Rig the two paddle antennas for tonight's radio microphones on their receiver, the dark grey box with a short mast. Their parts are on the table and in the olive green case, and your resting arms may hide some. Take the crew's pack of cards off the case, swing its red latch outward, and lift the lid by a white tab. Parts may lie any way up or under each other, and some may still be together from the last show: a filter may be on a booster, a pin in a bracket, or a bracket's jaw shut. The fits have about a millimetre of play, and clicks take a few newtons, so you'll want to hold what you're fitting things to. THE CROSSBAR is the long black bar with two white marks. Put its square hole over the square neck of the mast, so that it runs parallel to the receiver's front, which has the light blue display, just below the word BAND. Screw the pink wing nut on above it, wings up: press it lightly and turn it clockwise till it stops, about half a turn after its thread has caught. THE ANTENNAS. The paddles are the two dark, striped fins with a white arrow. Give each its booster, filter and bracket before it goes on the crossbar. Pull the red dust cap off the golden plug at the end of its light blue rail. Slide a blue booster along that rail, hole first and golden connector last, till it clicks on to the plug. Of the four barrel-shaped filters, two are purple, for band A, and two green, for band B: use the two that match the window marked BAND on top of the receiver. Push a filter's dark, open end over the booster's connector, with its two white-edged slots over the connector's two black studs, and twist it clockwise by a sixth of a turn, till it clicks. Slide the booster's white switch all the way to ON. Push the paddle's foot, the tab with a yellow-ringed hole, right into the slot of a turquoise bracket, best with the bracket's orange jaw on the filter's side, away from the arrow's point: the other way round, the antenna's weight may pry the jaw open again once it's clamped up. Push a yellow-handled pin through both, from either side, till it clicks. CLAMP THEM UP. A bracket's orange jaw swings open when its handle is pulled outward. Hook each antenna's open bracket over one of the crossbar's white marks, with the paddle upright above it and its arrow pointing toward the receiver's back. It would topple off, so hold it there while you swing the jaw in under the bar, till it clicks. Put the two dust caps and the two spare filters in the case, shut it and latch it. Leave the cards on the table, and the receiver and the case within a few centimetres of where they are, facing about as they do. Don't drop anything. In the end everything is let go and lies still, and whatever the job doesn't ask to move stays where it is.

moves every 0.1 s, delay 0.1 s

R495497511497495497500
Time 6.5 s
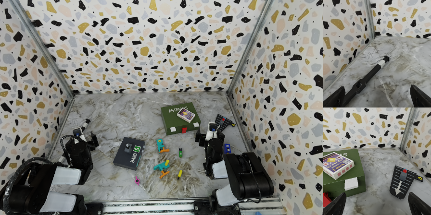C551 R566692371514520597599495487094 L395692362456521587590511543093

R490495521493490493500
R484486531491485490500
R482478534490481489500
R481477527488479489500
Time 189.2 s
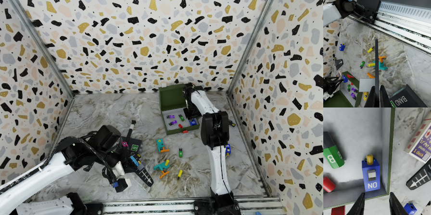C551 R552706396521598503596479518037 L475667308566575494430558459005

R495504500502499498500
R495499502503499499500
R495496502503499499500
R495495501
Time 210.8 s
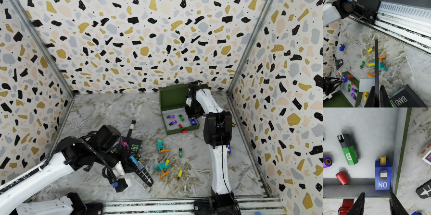C551 R549705397500600501598499521037 L475667308566575494430558459005

R500507499
R500504501
R500503502
R500502501
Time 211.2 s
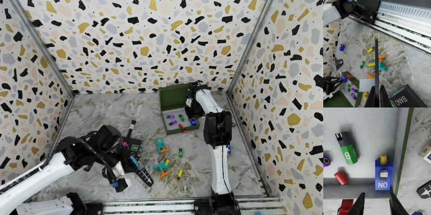C551 R549705396501600501598499521037 L475667308566575494430558459005

R500502501
R500502500
R500502500
R500502500
R500502500
R500502500
R500502500
R500502500
R500502500
R500494500
R500487500
R503484495501500499506
R506486490502501498506
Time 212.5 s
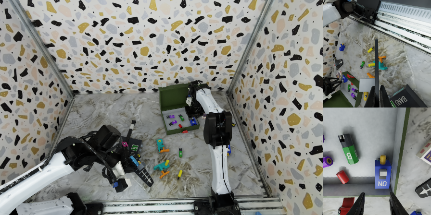C551 R549703397500600502598499521038 L475667308566575494430558459005

R504492490499500499500
R501487498500500500500
R499484505
R499487504
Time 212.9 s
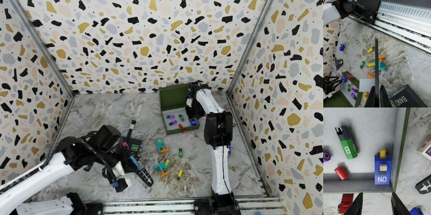C551 R550703395501600500598499521042 L475667308566575494430558459005

R500497498
R500501496
R500501497
R500501498
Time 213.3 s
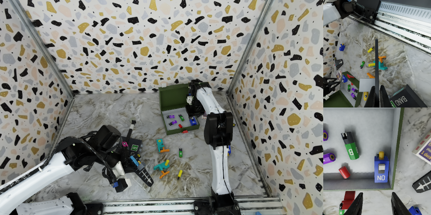C551 R550700396501600502598498521042 L475667308566575494430558459005

R500501498
hold
hold
hold
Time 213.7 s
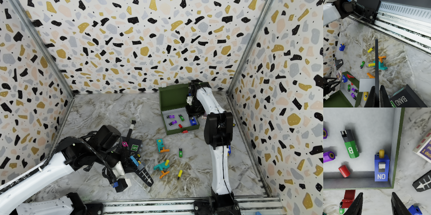C551 R550700395501600501598499521042 L475667308566575494430558459005

hold
R501504503499500501512
R502507505499501501512
R504510505499501501506
R504511503
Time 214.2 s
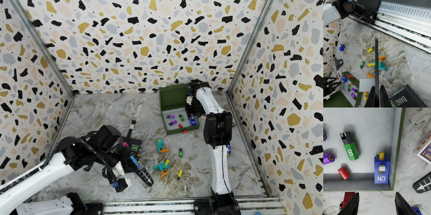C551 R550702396501600500598499521054 L475667308566575494430558459005

R504510502
R505510503
R505511502
R505513499
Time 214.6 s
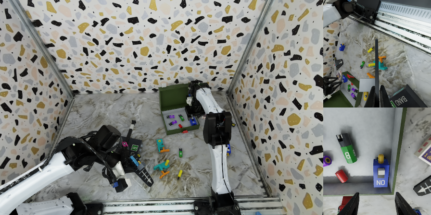C551 R550704397501600500598499521054 L475667308566575494430558459005

R505514498
R505513497
R504507499
R503503501
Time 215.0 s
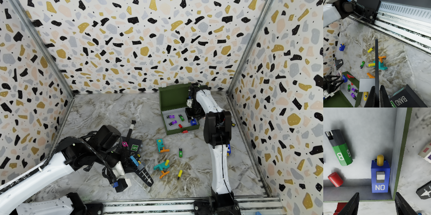C551 R551708396502600498598499521054 L475667308566575494430558459005

R503498502503501501500
R503497502
R503497500
R503495500
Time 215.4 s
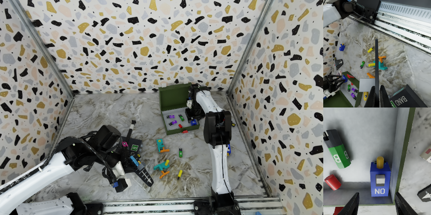C551 R551709396502600498598499521054 L475667308566575494430558459005

R502494500
R501493501
R500493501
R499493501
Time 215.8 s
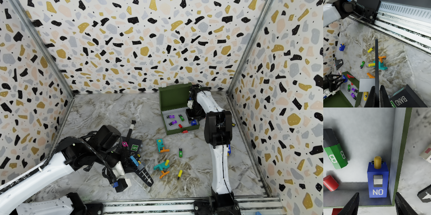C551 R552710396501600499598499520054 L475667308566575494430558459005

R499495501
R499497500
hold
hold
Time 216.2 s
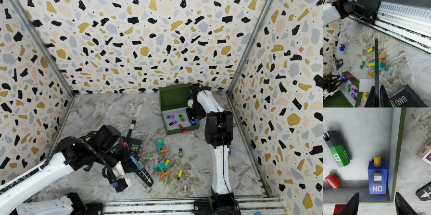C551 R552708396501600500598499520054 L475667308566575494430558459005

hold
R500504501
R501507503
R501510503
R501513503
R501516502
R501518501
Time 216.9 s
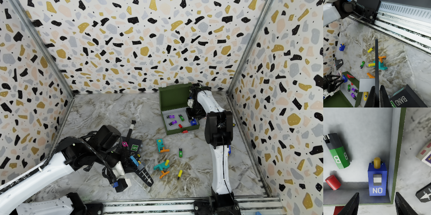C551 R552708397501600501598499520054 L475667308566575494430558459005

R501516501
R501516499
R501517498
R502517496
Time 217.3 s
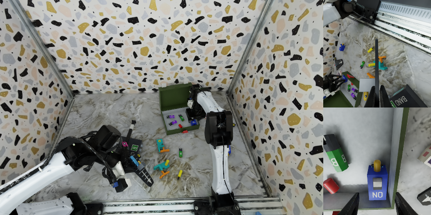C551 R552710397501600502598499520054 L475667308566575494430558459005

R502517497
R502517497497500499500
R501517496496500499500
R502517496496500499500
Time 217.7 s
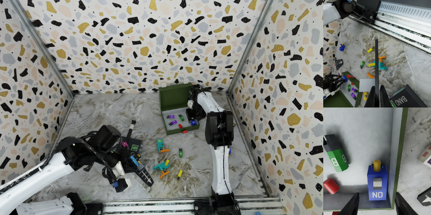C551 R552710397500600503598499520054 L475667308566575494430558459005

R502517496496500499494
R502517497496500499494
R501517496496500500488
R499516496496500500488
R498516496496500501488
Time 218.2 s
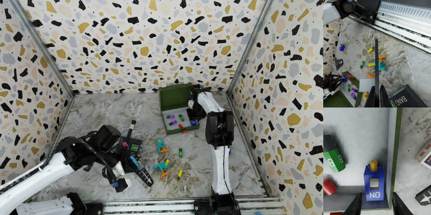C551 R553710397502600504598497519042 L475667308566575494430558459005

R496516495496499501488
R495516495496499501488
R494516494495499501488
R492516494495499502488
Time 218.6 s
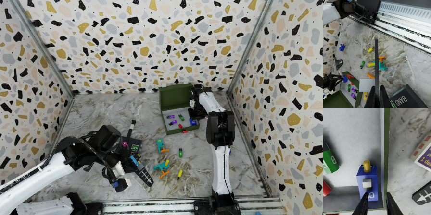C551 R555710398503600505598496518025 L475667308566575494430558459005

R490516494495499503488
R488516493495498504490
R486516493495498504492
R485516493495498505494
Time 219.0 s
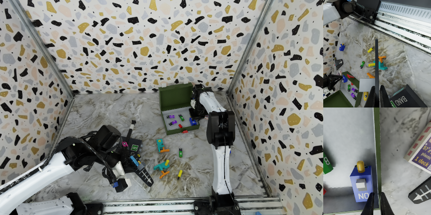C551 R557710398505600505598494517008 L475667308566575494430558459005

R483516492495498505495
R483517492494498505500
R483517492494498505500
R483517492494498505500
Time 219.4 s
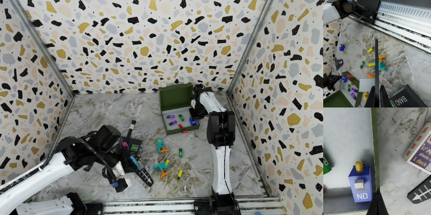C551 R558710398506600505598493517000 L475667308566575494430558459005

R483517492494498505500
R482517492494498505504
R482516492494498505500
R483516492494498505500
R483517492494498505500
R483516492494498505500
R483516492494498505500
R483517492494498505500
R482517492494498505500
R483516492494498505500
R483517492494498505500
R482517492494497505500
R483516492494498505500
R483517492494498505500
R500500500500500500500
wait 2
R498501500
R497495499
R497489499
R497483499
R498477498
R498478501
R498481502
R498485502
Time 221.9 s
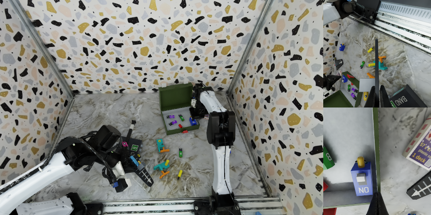C551 R557708397505600504598494517000 L475667308566575494430558459005

R498486503
R498487504
R498486505
R499488504503500500540
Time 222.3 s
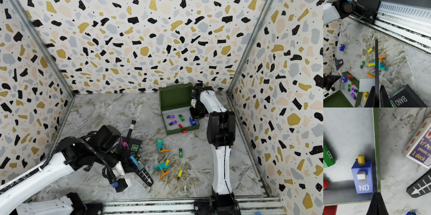C551 R557707397505600503598494517000 L475667308566575494430558459005

R499492502502500500540
R499495500501500500538
R499495500501500500515
R500496501501500500508
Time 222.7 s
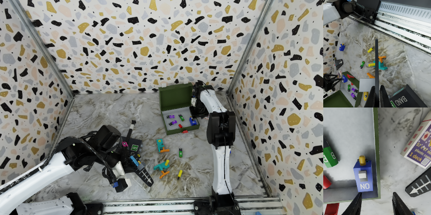C551 R557706398505600504598494517049 L475667308566575494430558459005

R500496502
R501496502
R500496502
R501497501
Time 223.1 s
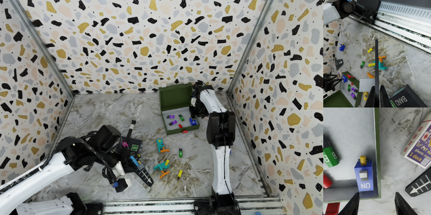C551 R557705398505600504598494518053 L475667308566575494430558459005

R500497501
R501498500
R501498500
hold
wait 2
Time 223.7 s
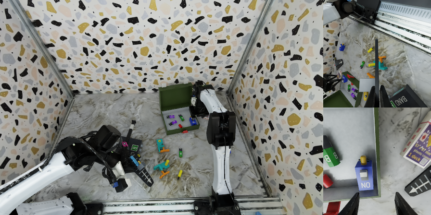C551 R557704398505600505598494517053 L475667308566575494430558459005

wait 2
R500491499
R499481498
R497474495499501503500
R494471491498501506500
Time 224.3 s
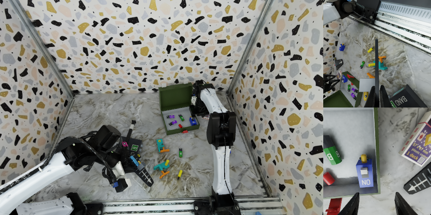C551 R557701398505600506598494517053 L475667308566575494430558459005

R492486489496500505500
R491499491495499504500
R491509494495499502500
R492513497496499501500
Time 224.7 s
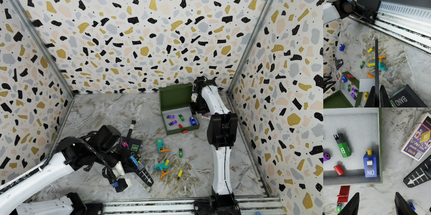C551 R555695397502600505598498518053 L475667308566575494430558459005

R492515499496499501500
R491517500496498500500
R491520500495498500500
R492520500495499500500
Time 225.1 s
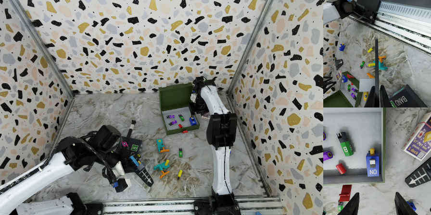C551 R554695396501600504598498519053 L475667308566575494430558459005

R495520500495499500500
R497521500495500500500
R497521499495500500500
R498521499495500500500
R498521499495500500500
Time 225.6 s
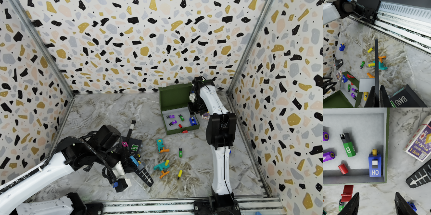C551 R553695396501600505598498519053 L475667308566575494430558459005

R498519499495500500500
R497512500
R498504500
R498497501
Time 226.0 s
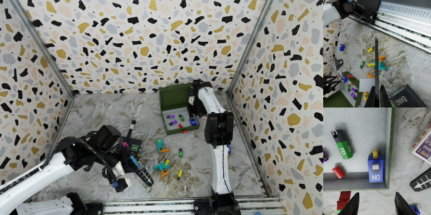C551 R552701396502600499598498520053 L475667308566575494430558459005

R500496501
R500496501
R500497499
R501498499
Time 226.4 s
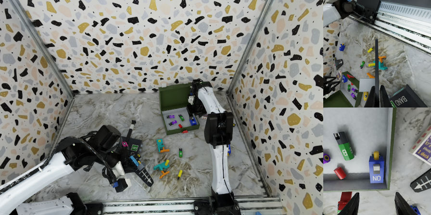C551 R552701397501600500598499520053 L475667308566575494430558459005

R501499499
hold
hold
hold
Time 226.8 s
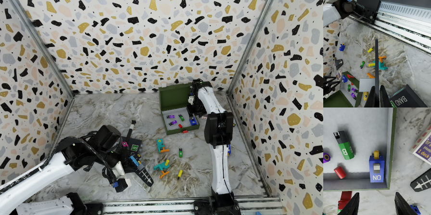C551 R552701396501600500598499520053 L475667308566575494430558459005

R501501502501500498494
R502503504502500496494
R501504503502500493488
R500506503503500492490
R500508503502500490494
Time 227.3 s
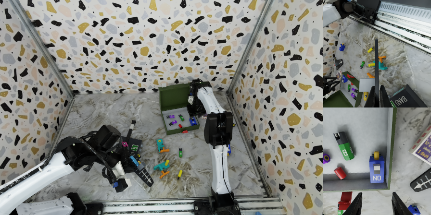C551 R552701397503600501598497520042 L475667308566575494430558459005

R502510502502500489500
R504510502503500489500
R505514502503500489500
R506512501502501490500
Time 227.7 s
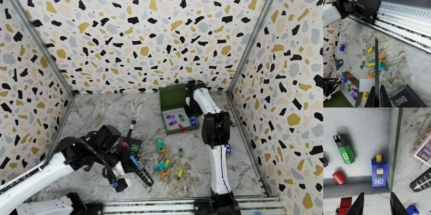C551 R550704397510599502597490521039 L475667308566575494430558459005

R505506502504501491500
R504505501504501492500
R504507498503501492500
R503504498504500492500
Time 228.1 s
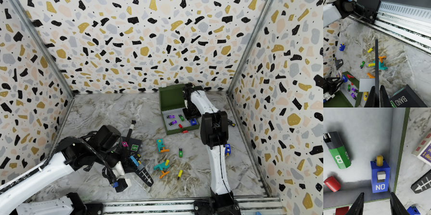C551 R550708396516599501597484521039 L475667308566575494430558459005

R503498501505500493500
R504494502505500495500
R505490504505501496500
R506489503505501497500
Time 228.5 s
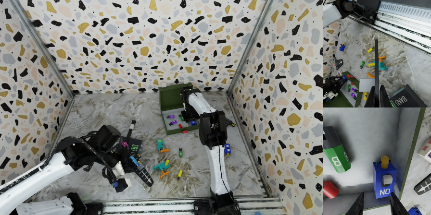C551 R549711395519598501596481521039 L475667308566575494430558459005

R506490502504501497500
R505490502504501497500
R504491502503500497500
R503495501
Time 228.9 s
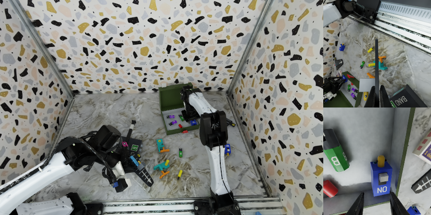C551 R550709396521598504596479520039 L475667308566575494430558459005

R502500500
R501502499
hold
hold
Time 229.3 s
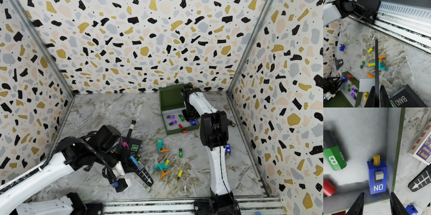C551 R551708396523597505595477520039 L475667308566575494430558459005

hold
R499502502
R500504504
R500506504
R500507505501500500500
R501511505
R502514504
R503517500
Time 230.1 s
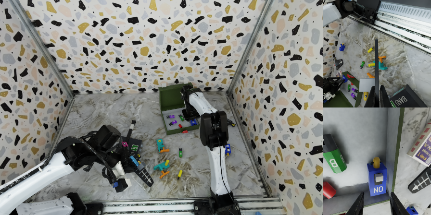C551 R551708397522597507595477519039 L475667308566575494430558459005

R502517499
R502515499
R501511501499500502500
R501508502499500503500
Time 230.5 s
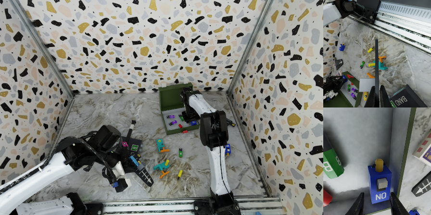C551 R551712396523597506595477519039 L475667308566575494430558459005

R500507500499500505500
R497508499498499506500
R497507498497499507500
R497506498497499508500
